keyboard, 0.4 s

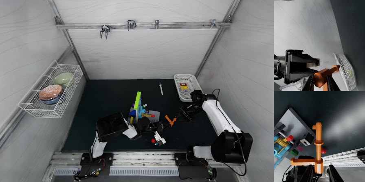R 277 699 342, -47 89 0, 61 32 -72, 23. L 205 725 305, 99 4 11, -8 92 37, 23. Camera 862, -1 76 65, 100 1 0

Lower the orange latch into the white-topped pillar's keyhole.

R> a8 f14 L> x23
